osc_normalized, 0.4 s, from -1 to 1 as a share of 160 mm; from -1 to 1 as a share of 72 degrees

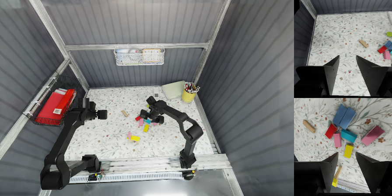R 290 -71 90, 5 35 -94, -19 -92 -35, 45. L 297 293 210, 57 -2 -82, -4 -100 0, 44. Camera -129 -53 892, 63 -1 -78, -4 -100 -2

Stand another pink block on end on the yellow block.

[0.170, -0.367, -0.156, -0.108, 0.259, -0.352, -0.04, 0.000, 0.000, 0.000, 0.000, 0.000, 0.000, -0.04]
